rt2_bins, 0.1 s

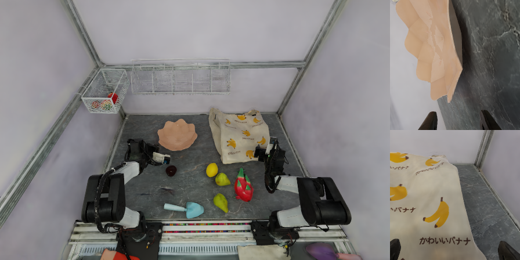R 376 -350 118, 91 -27 -31, -25 -96 11, 96. L 389 263 94, 74 -31 -60, -53 28 -80, 41. Camera -121 49 882, 64 0 -77, -1 -100 -1

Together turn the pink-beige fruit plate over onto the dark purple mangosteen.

0 128 128 128 128 128 128 2 127 128 127 128 128 127 147
